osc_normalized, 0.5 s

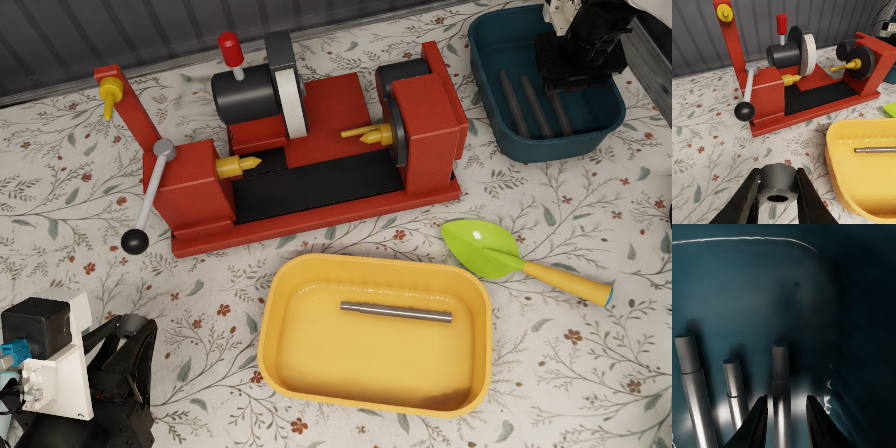R 522 -396 24, 21 -3 -98, -15 -99 0, 31. L 241 168 186, 86 -35 -38, -38 -93 0, 28. Camera 61 -12 625, 48 -4 -88, -22 -97 -8

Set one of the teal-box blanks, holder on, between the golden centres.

[-0.002, -0.010, 0.000, 0.000, 0.000, 0.000, 0.31, 0.000, 0.000, 0.000, 0.000, 0.000, 0.000, 0.67]
